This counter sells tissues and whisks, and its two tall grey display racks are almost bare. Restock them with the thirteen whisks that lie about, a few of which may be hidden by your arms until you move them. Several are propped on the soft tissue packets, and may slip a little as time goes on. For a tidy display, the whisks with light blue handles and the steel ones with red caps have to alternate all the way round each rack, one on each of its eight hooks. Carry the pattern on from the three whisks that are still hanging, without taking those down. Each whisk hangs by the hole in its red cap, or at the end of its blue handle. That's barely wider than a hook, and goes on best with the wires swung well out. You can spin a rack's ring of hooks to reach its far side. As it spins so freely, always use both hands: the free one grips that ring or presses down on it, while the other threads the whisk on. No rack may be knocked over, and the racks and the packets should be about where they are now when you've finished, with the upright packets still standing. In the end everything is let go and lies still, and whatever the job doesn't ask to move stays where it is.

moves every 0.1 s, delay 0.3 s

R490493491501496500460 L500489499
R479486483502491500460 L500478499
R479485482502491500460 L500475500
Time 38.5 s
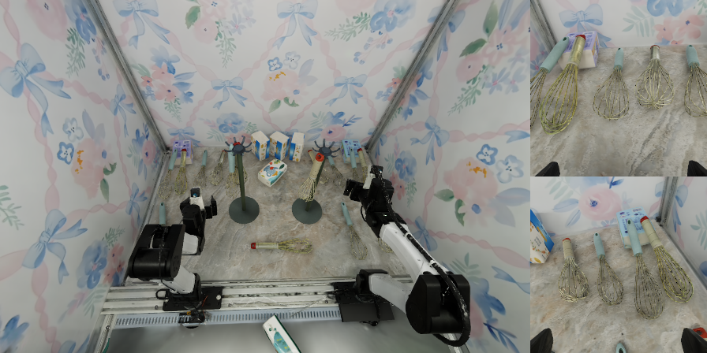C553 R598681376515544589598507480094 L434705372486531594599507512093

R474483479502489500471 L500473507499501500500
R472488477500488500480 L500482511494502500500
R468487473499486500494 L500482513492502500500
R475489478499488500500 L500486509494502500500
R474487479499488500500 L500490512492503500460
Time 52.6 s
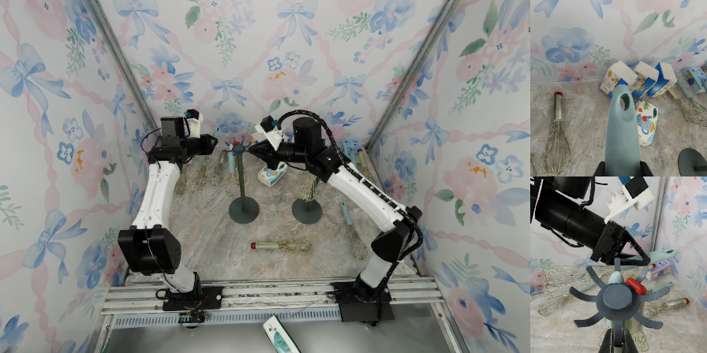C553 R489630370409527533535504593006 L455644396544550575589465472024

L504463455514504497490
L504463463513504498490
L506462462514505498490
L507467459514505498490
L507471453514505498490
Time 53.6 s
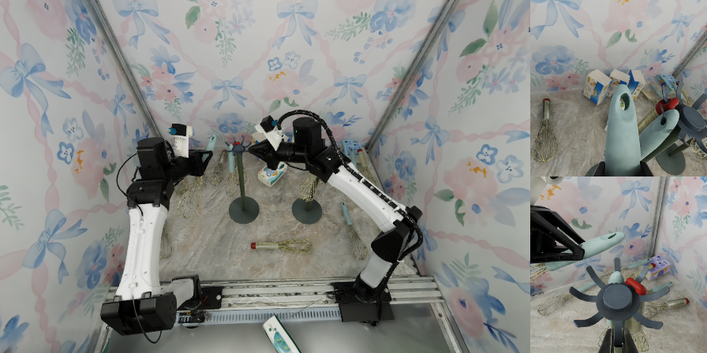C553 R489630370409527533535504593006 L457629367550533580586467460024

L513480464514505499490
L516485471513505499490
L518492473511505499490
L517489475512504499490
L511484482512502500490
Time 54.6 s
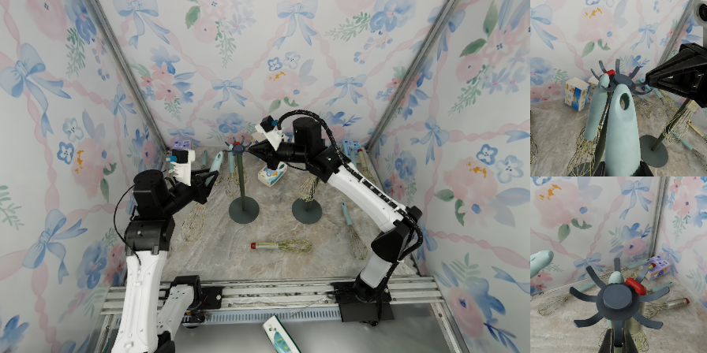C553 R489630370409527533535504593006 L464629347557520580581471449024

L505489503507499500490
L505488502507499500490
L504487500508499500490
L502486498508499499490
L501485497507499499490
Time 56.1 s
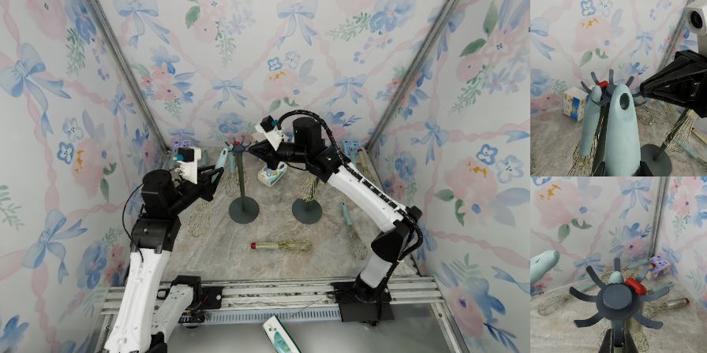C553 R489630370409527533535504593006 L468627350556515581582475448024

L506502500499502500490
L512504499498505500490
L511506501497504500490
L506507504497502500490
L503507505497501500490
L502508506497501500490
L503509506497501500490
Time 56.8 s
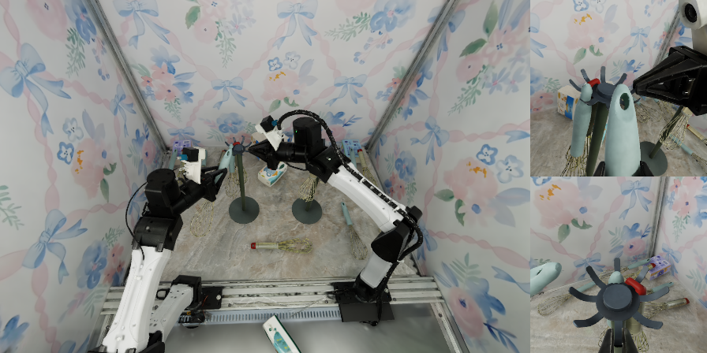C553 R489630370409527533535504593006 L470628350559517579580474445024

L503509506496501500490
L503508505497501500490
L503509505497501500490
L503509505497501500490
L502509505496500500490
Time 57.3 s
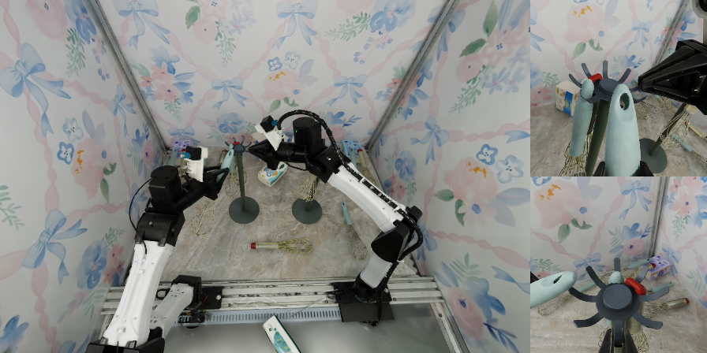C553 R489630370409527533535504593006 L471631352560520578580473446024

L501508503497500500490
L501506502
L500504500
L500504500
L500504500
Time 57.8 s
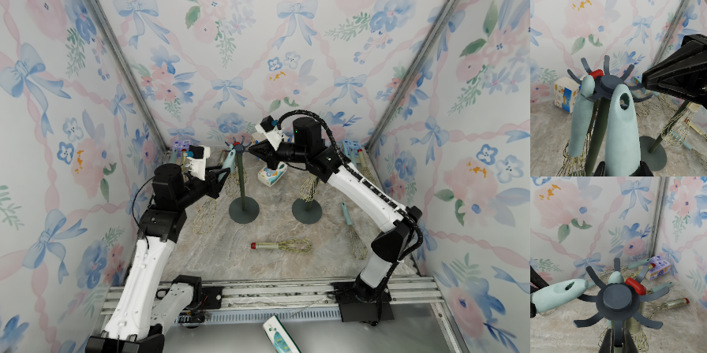C553 R489630370409527533535504593006 L472633354560522577579472446024

L500504500
L500504500
L500504500
L500504500
L500504500
L500504500
L500502500
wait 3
L501503501506498498490
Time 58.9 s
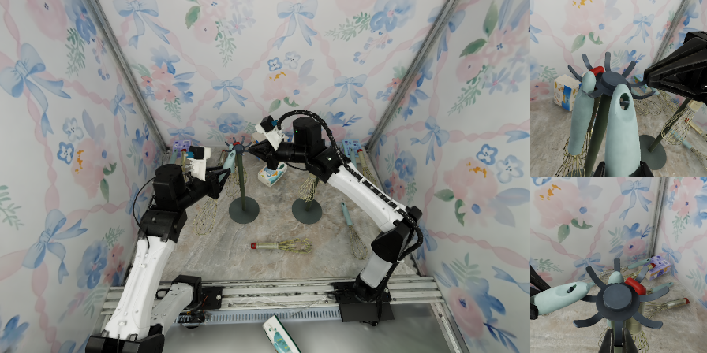C553 R489630370409527533535504593006 L472634354560522577579471446024

L503506503511496496490
L504506505518495493490
L503501506522493491490
L503502509524495490490
L503502510525496489490
L503501511525498489490
L504500511525499489490
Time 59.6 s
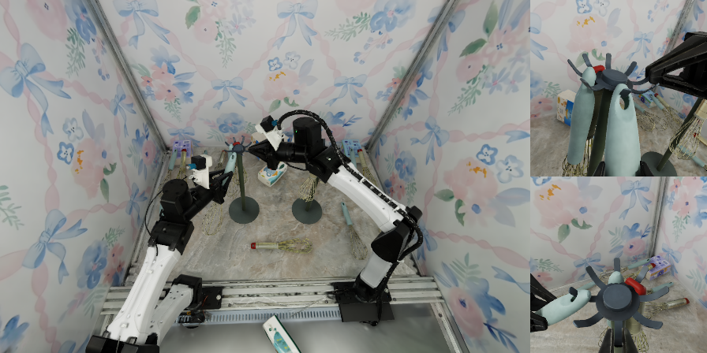C553 R489630370409527533535504593006 L473638354557506582580476446024

L503497509525500490490
L503495507525501490490
L501494502518501493517
L499494498511500495517
L498493495506500497515
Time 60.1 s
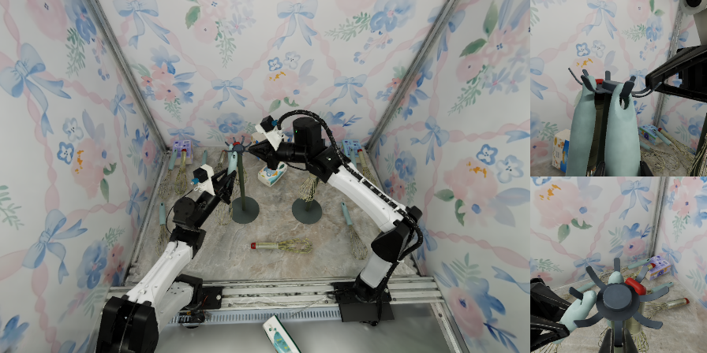C553 R489630370409527533535504593006 L475642359555474580579484441024

L499492496505500498500
L499497498
hold
L492503488
L485504476
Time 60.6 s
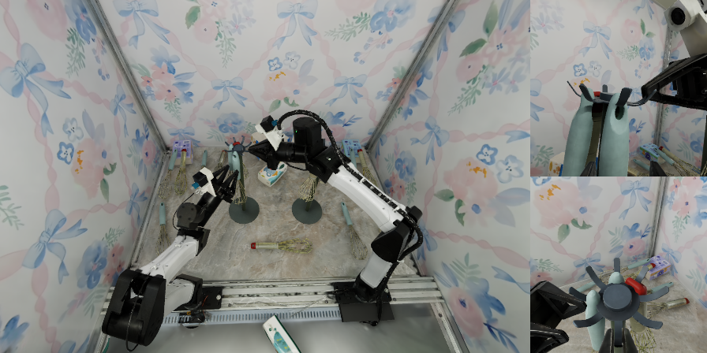C553 R489630370410527533535504593006 L475641359554463576578488439040

L486501476
L478506488494498504500
L473520504485498507500
L479526509484498507500
L486529518482500507500
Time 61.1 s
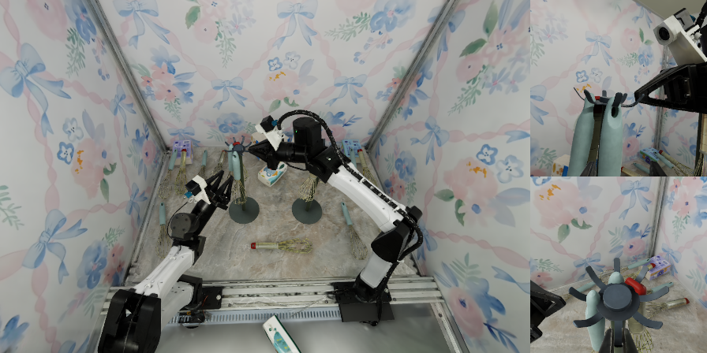C553 R489630370410527533535504593006 L471639352552459575579488439040

L491530526480501508500
L488526530481499508500
R500500500500500500514 L485522531483498509500
R500500500500500500508 L485522531483498510500
R500500500500500500505 L485521529484498510500
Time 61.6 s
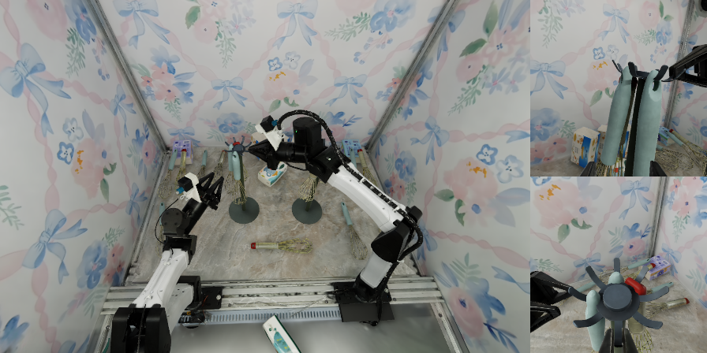C553 R489630370410527533535504593006 L462646357549476584583483446040

L485523529484497510500
L484524530483497511500
L485522528485497510500
L485523529484497511500
L485524530483496511500
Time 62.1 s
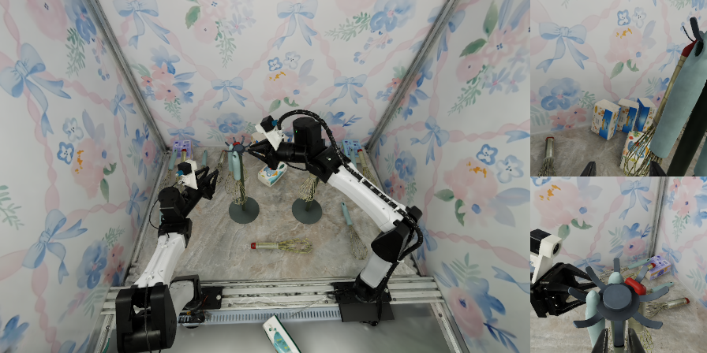C553 R489630370410527533536504593013 L456653368546496589586480454040

L486521527485496510500
L485523529484495510500
L484525530482494511500
L486521527484495510500
L489523528483495511500
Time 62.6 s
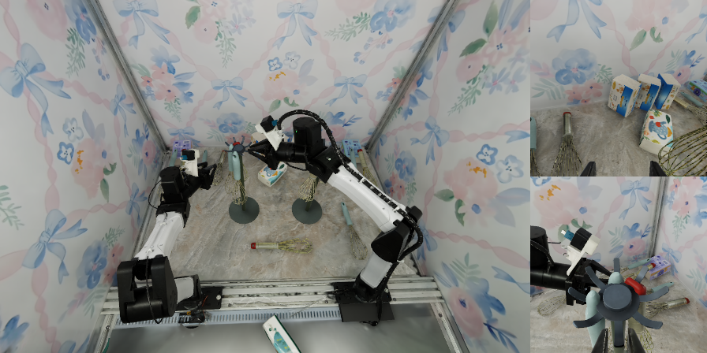C553 R489630370410527533536504593013 L451662382542520589590480462040

L491526528482495511500
L493523525484496510500
L494525525483496510500
L495526526481495511500
L496521523484496510500
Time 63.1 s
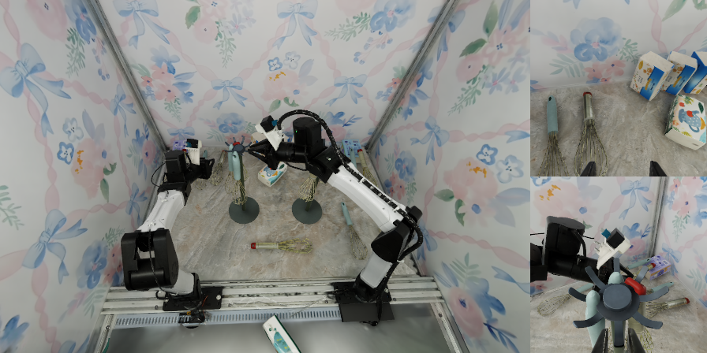C553 R489630370410527533536504593013 L446669394533539586594482472040

R499500497 L497524524483496510500
R497499494500499500500 L496528524480495511500
R497499493 L497523522483496509500
R496497492500498500500 L498527521482496510500
R496497492500498500500 L497531519479495510500
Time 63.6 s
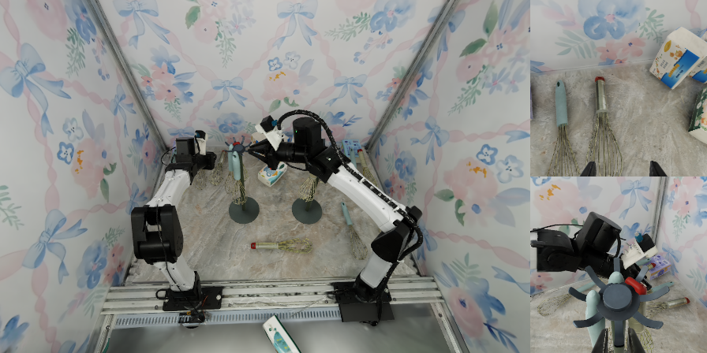C553 R489630370410527533536504593013 L445677406523558578597487480040

R496496492 L497526520482496509500
R495495492501497501506 L497532518482496508500
R495494492501497501505 L496538514482496508500
R495494492501497501500 L496539519483496507500
R496494494 L497532510486497505500
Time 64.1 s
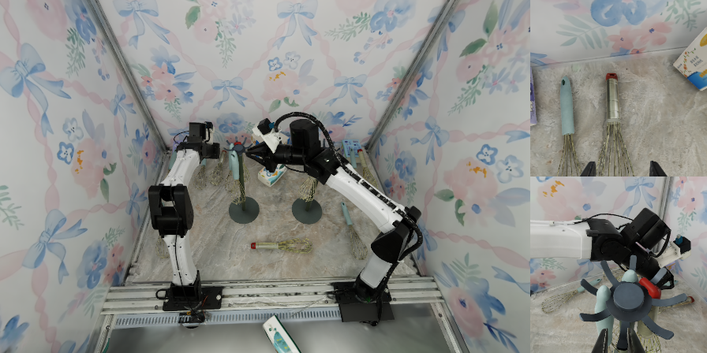C553 R487631367409528532534505594014 L446685422512574567599494488040

R497494495 L498533505488498504500
R498494497 L498531502491498502500
R499493497 L498527508494499502500
R499493498 L499527508495499501500
R499493498 L499523506495499501500
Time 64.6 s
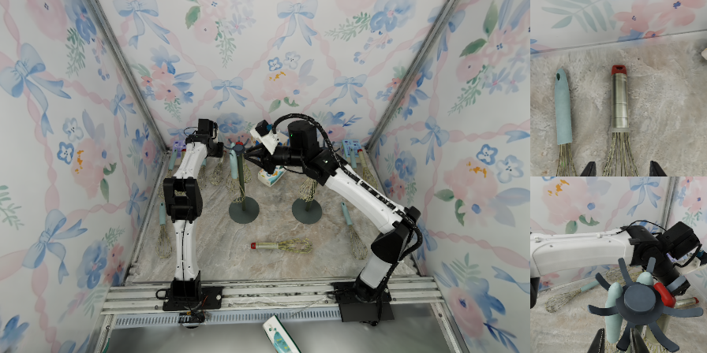C553 R486631366409528530533505594018 L446696431506582557600499491040

R499493498 L500518504496500500500
R499494498 L500514503497500500500
R499495499 L500513502
R499498499 L500513502
L500513503
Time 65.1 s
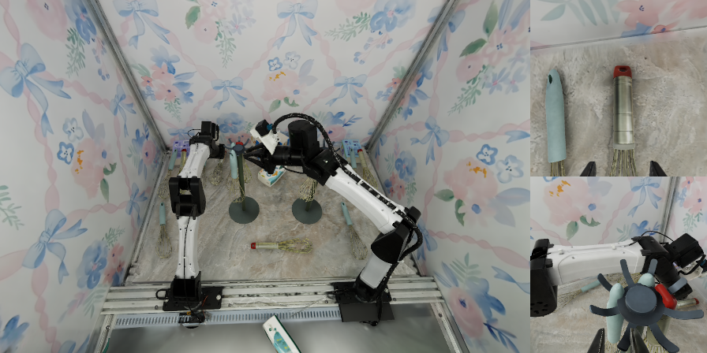C553 R486631365409528530532505595018 L445704435504584555600500492040

L500513503
L500512503
L500510501
L500507500
L500506498
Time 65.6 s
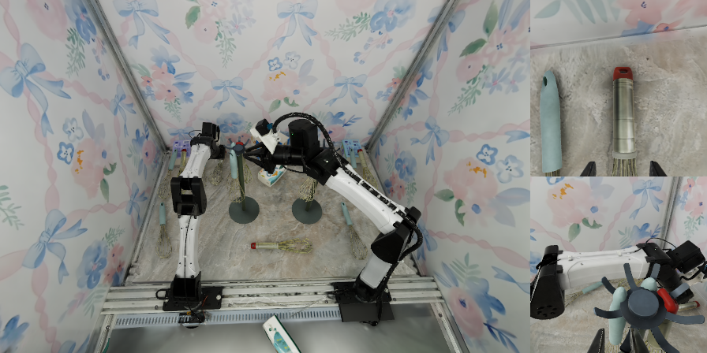C553 R485629365408527529531504595018 L445707437504584554600500492040

L500505498
L500506498
L500506498
L500506498
L500505497
L500503497
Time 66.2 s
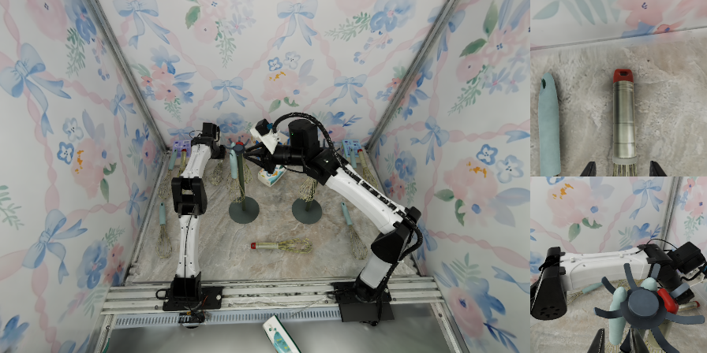C553 R485629365408527529531504595018 L445708437504584555600500492040

L500501498
hold
hold
hold
R503492497502500502500 L501508507503500500500
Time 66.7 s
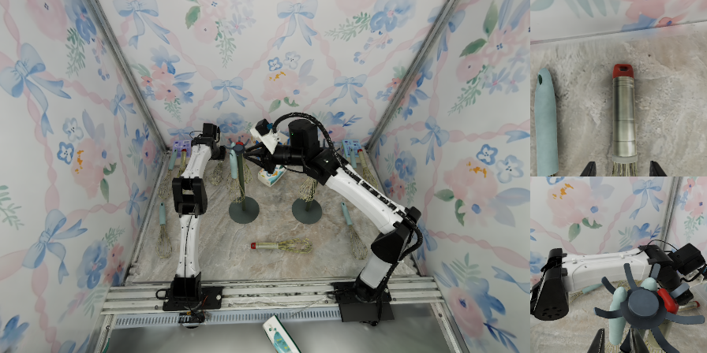C553 R485629365408527529531504595018 L445709437504585553600500492040

R507484493503500503500 L502516514506500500500
R510476490504500504500 L503524520507500500500
R513470486505500505500 L504528523508500499500
R513471486505500505500 L504527523508500499500
R512474488504500504500 L503522521507500499500
R512483498503502503508 L502515518506500500500
R511491505501503501508 L502509515505500500500
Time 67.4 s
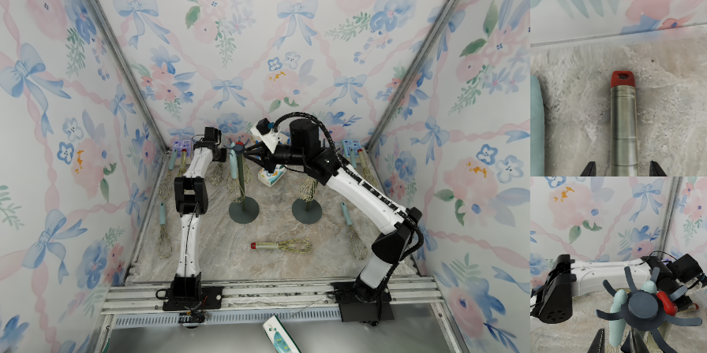C553 R486627364408525530531503595018 L446716441504583556600500492040

R512493510501504501505 L502503513505500500500
R511493509501503501500 L502497511505500500500
R512494511501504501500 L501496511505500500500
R512494513501504501500 L501498510504500500500
R511495513501504501500 L501500509504500500500
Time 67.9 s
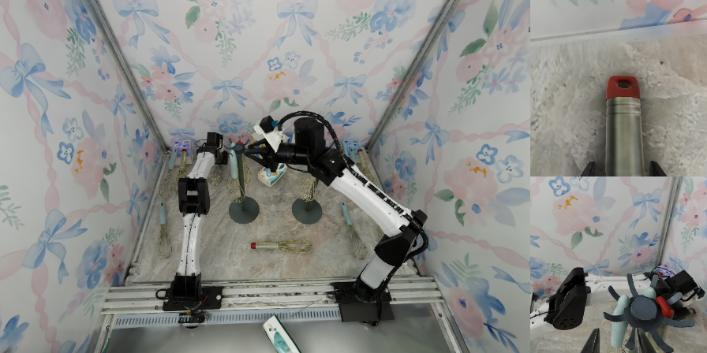C553 R487624363407523530531502595025 L446724444505582557600500492040

R510495513501504501500 L501502508503500500500
R509496514501504501500 L501503507
R509496514501504501500 L501503507
R508495512501503501500 L501501506
R507493509501503501500 L501498506
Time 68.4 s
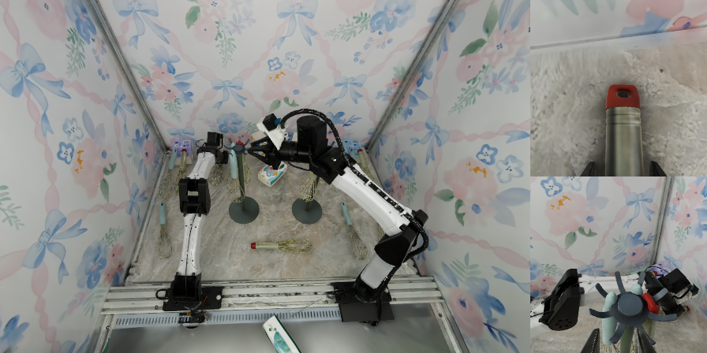C553 R489624366408523533534502594025 L446725446505581559600500492040

R506492506 L501496506503500500500
R506492505 L501496506503500500500
R506493505 L501497505
R506493505 L501499504
R506494505 L500499503
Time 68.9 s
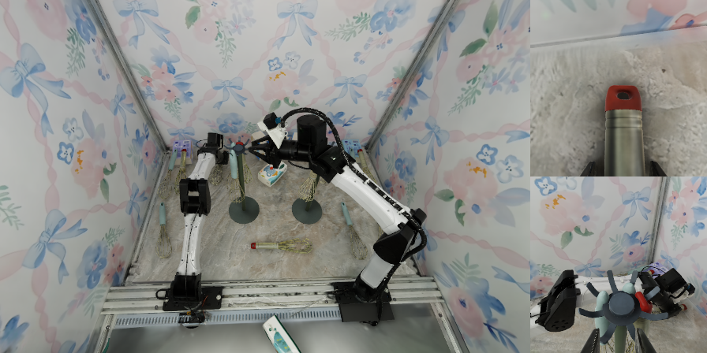C553 R490625368409523534535502594025 L446726446505581559600500492040

R505497504
R503499502
hold
hold
hold
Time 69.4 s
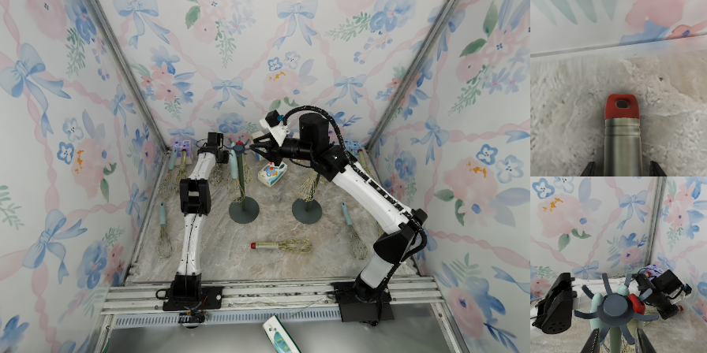C553 R491623369409522535536501593025 L447725448505579561600500492040

hold
hold
L500502499
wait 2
L500502499500500500461
L500502499499500500461
L500501499499500500476
L500501498499500500476
L500501498499500500476
R499503502 L500486499501500500490
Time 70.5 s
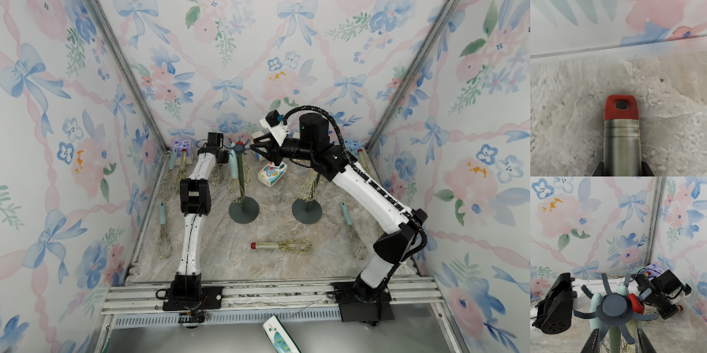C553 R491623370409522535536502593025 L447725448505579561600500492026

R498508504499500499500 L500471500504500500490
R498508504 L500469500504500500490
R498511506498500498500 L499457492503500500490
R497514508497500498500 L499444486503500500490
R496516509497501498500 L499432480
R495517509497501497500 L499432487505500500490
R495518509497500497500 L499428487507500499490
R495518509497500497500 L499430483507500499490
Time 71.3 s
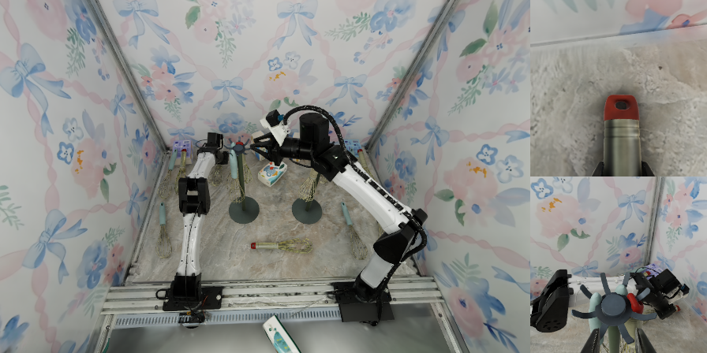C553 R491623370409522535537502593025 L446724445504581559600500492026

R495519509497500497500 L498432475505501499490
R496516509497500497500 L499438482506501499490
R496514507498500498500 L499436481509502498490
R497512506 L499439476510503498490
R497510505 L498439470510503497490
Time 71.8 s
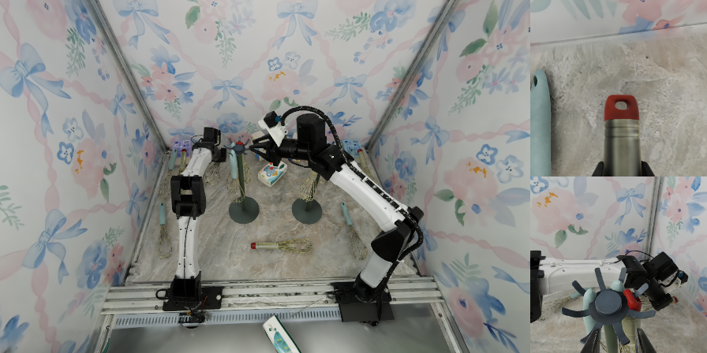C553 R490627372410524535537503593025 L446709436504582557600500492026

R497509505 L498439483512503497490
R497509505 L497435485516504496490
R498509505 L495437482517505496490
R498506503 L494440472516506496490
R500502502 L495442482516505496490
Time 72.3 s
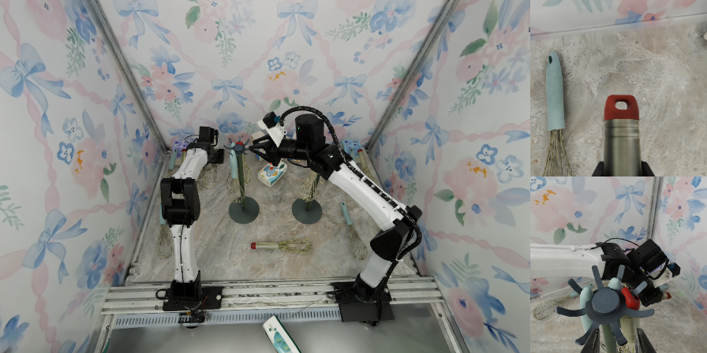C553 R490628372410525535537504593025 L447699425506581558600499491026

L497438483518505496490
L498439480519506496490
L498441471518507496490
L497445479517506496490
R499500497500500500487 L499442480518506496490
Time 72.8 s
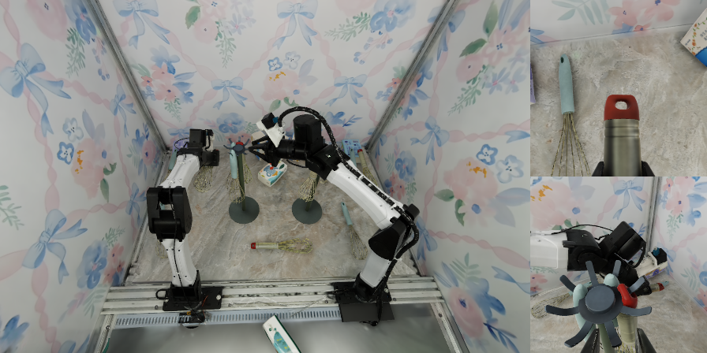C553 R490630373410527535538504593025 L445689414511576564599496488026

R499500495500499500487 L501443478518507496490
R498500493500499500493 L502445469517507496490
R499500493 L501448476516506497490
R498500491 L503446476517506497490
R499499490500499500500 L504447474517507497490
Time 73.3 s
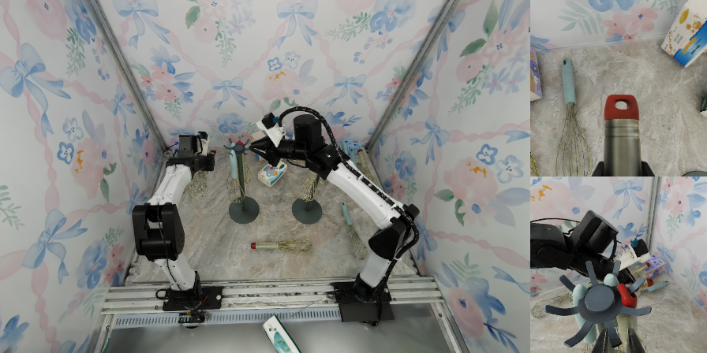C553 R490630373410527535538504593013 L444679402517569570598493483026

R498498488 L505448467516507496490
R498496488 L504452474515506497490
R498494486501498501500 L506451473516507497490
R498491485502497501500 L509454470515507497490
R497490484502497501500 L510454464515507496490
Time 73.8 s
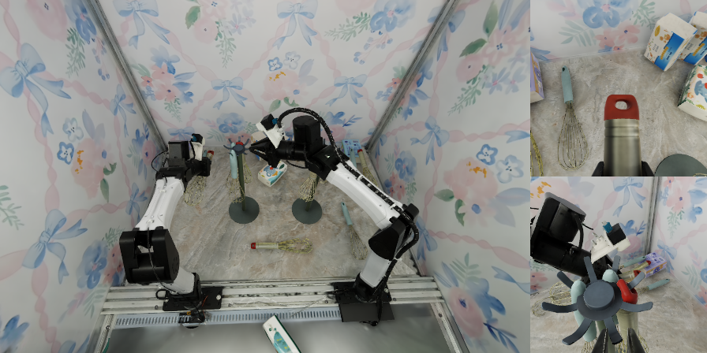C553 R490632373411528535538505593013 L445668391523561576597491478026

R497490484502497501500 L508456471514506497490
R498490484502498501500 L509455470514506497490
R499490486 L511459467513506497490
R500490487 L513460461512507496490
R501490488 L511464467511506496490
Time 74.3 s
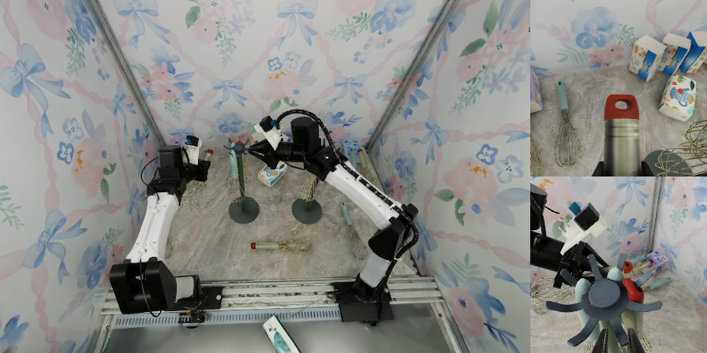C553 R489632372410529534537505593013 L448657381528551581596491472026

R501490488 L514462467511506496490
R501491489 L515465466511506496490
R501492492 L518464461511507495490
R501496496 L516467466510506496490
L518466466510506496490
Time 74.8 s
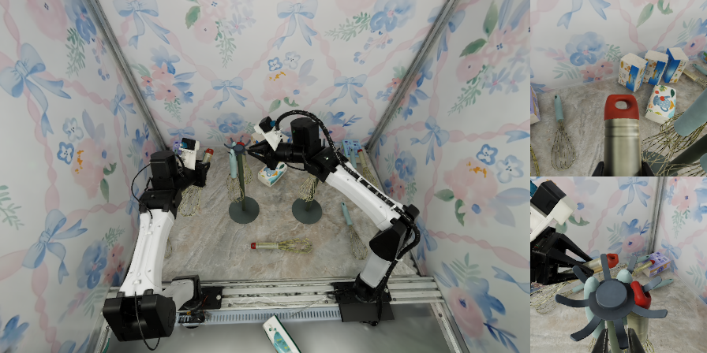C553 R488632371410528534536505593013 L451647371533542585594492468026

R500504502 L519467465510506496490
R500504502 L520465460511507495490
R500504502 L515469466510505496490
R500504502499500500487 L517471471510504496490
R499503502499500500487 L520477477508504496490
